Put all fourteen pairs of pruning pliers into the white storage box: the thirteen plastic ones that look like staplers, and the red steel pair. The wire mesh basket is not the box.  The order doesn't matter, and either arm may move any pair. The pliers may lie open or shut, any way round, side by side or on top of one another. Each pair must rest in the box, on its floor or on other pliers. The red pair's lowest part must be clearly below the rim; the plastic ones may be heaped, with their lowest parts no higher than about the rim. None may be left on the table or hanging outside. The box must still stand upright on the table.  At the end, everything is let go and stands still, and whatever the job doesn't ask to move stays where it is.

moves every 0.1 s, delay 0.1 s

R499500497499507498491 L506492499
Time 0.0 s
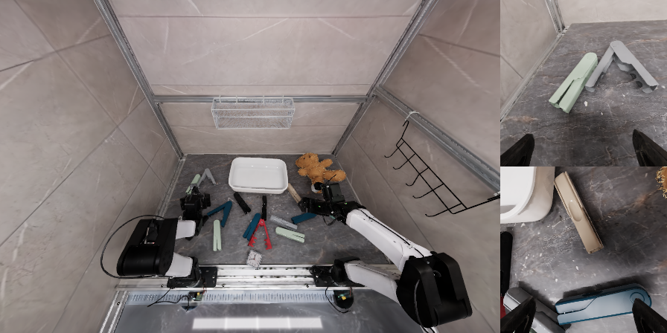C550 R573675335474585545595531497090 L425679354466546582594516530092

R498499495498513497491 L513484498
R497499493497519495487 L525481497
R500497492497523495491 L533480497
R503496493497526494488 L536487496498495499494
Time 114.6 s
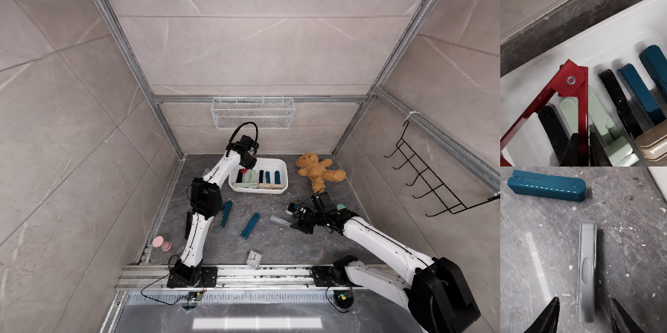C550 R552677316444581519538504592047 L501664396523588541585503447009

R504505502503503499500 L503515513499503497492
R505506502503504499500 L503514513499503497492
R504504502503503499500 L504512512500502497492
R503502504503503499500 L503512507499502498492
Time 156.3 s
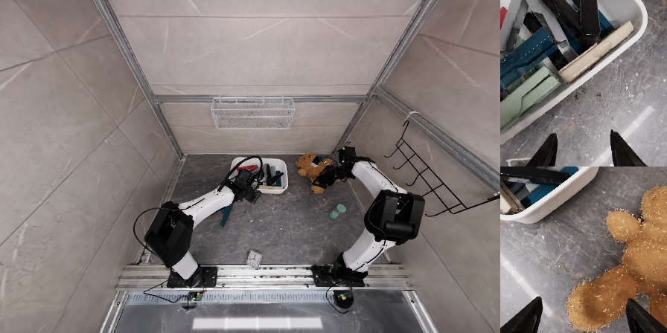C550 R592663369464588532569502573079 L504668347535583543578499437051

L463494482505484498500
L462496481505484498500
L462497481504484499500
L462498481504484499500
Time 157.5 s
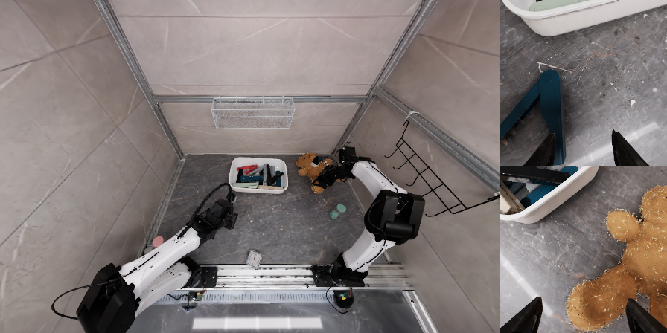C550 R593663369464588532569502573079 L474675322521580556594499466051

L477507489500491502500
L480506491500492502500
L482506492500493502500
L481507491500493502500
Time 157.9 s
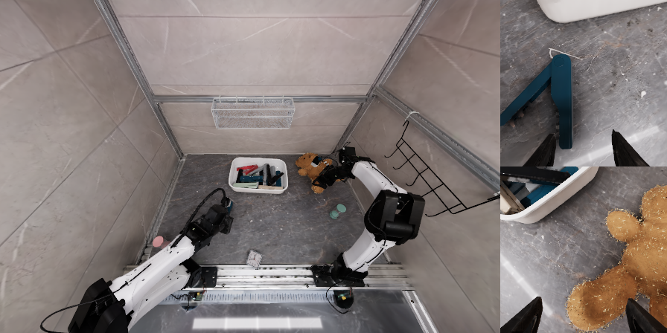C550 R593663369464588532569502573079 L471676320519580557595499470051

L482506492500494503500
L483505492500494503500
L483505493499494503500
L483506493499494502500
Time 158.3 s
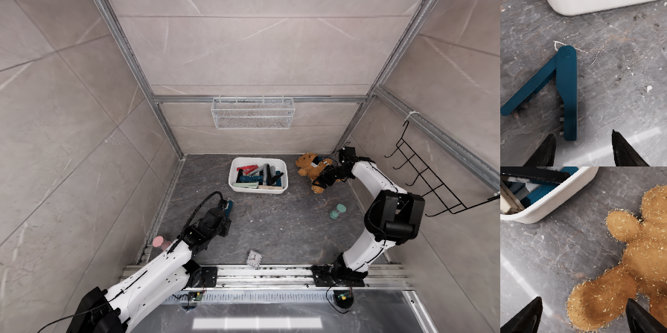C550 R593663369464588532569502573079 L468678318518579558596499471051

L483506493499494502500
L486505494499495502500
L490503495499496502500
L491503497499496502500
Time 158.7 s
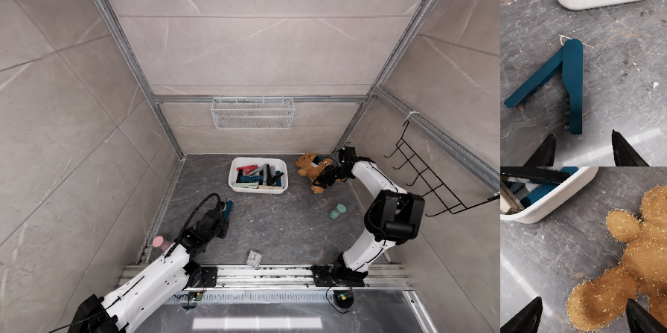C550 R593663369464588532569502573079 L467678317517579558596499473051

L492502497499496502500
L492502498499496502500
L492502498499496502500
L493502498500497502500
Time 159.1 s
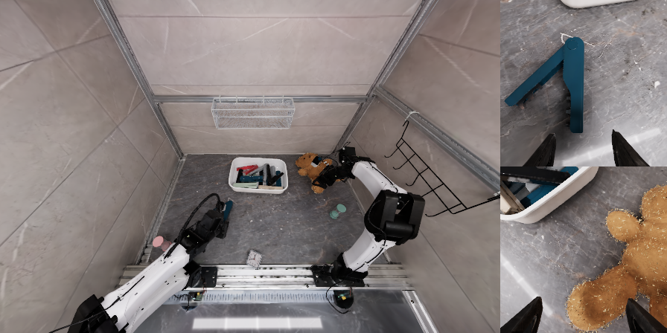C550 R593663369464588532569502573079 L466679316516580558597500475051

L494501499
L496501500
L498500500
hold
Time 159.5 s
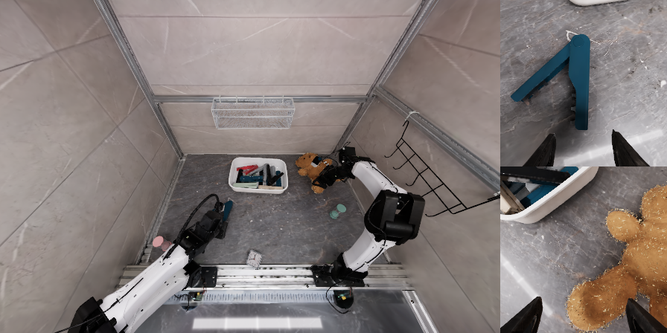C550 R593663369464588532569502573079 L465679316514580558597501476051

hold
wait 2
L501508508500502500500
L502515515500505500500
L506523522500507499500
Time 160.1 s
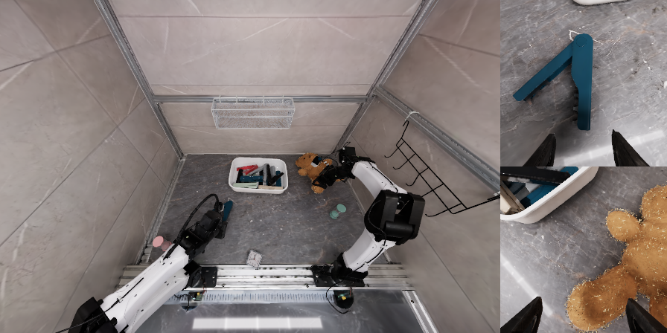C550 R593663369464588532569502573079 L462682318511581557598502478051

L512525526502510498500
L518519528505509496500
L520513530508508495500
L520505528509506495500
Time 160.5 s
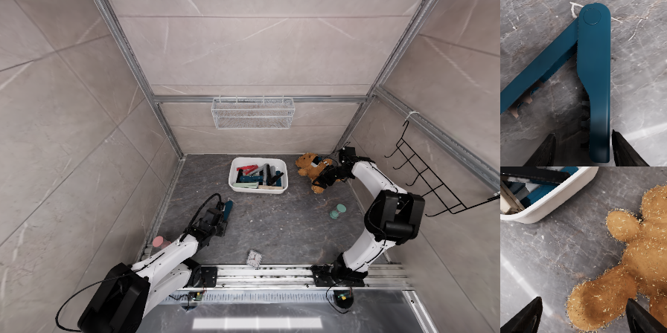C550 R593663369464588532569502573079 L463693322511585552597503474051

L516501524508505495500
L512497517507504496460
L509497510504504497460
L508497506503503497467
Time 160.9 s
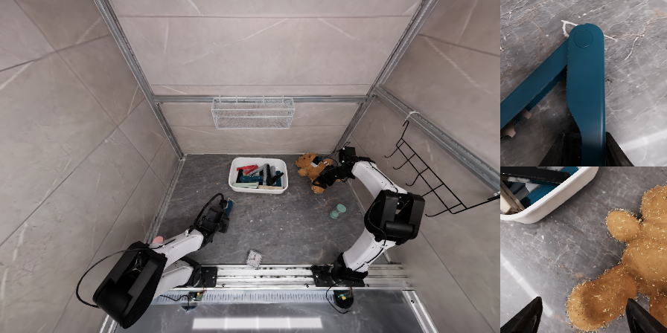C550 R593663369464588532569502573079 L465694326514582556596502473017

L507497505502503497484
L506497505502503498484
L506497504502503498484
L506485504502503498490
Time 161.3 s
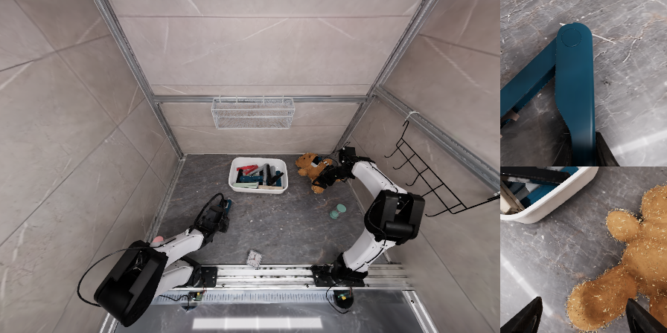C550 R593663369464588532569502573079 L466694327515581556596502472017

L505474504502502498490
L504460504
L503452504501502499490
L502453501499504501490
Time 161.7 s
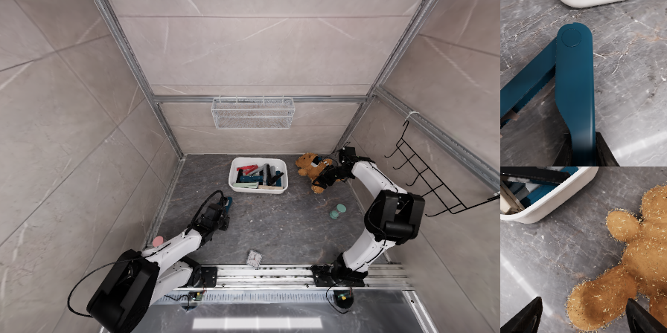C550 R593663369464588532569502573079 L468683329518578560596500471017

L501458498496505502490
L502463499495506503490
L504463502495507502490
L509464508496508502490
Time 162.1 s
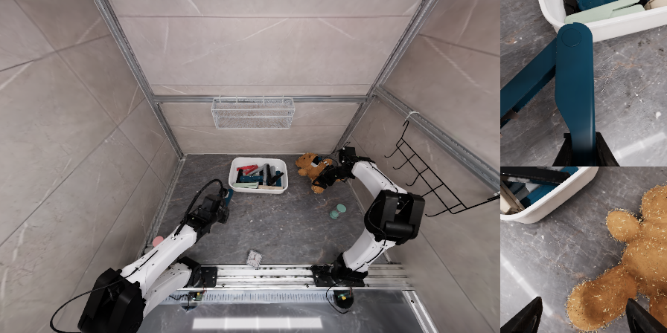C550 R593663369464588532569502573079 L469668333521578560594501466017

L512467512496509502490
L516474518495509502490
L518478521496509501490
L520482526497509501490
